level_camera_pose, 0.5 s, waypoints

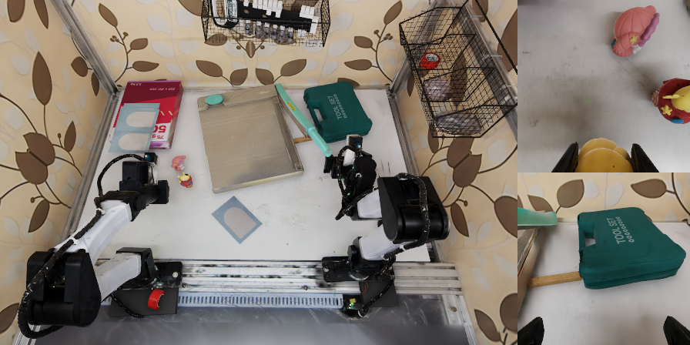R 252 821 541, -6 30 95, 100 4 5, 93. L -328 849 430, 2 83 56, 100 -1 -2, 38. Camera 919, -2 87 50, 100 2 0
R563705385494530595600504505093 L418712358502583556600499498038

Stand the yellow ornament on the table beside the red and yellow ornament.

L418719358502582557600500497000
